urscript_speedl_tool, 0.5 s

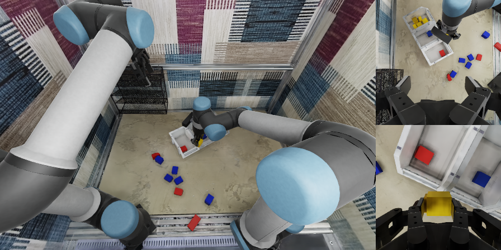R 56 752 497, 0 100 0, 55 0 83, 40. L -155 364 542, 28 96 0, 2 0 -100, 85. Camera 884, -1 77 63, 100 1 0

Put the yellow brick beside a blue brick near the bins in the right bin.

speedl(in_tool([0.005, 0.268, -0.036, 0.00, 0.00, -1.44]), a=5) # right
rq_move(255) # right
speedl(in_tool([0.000, 0.000, 0.000, 0.00, 0.00, 0.00]), a=5) # left
rq_move(0) # left
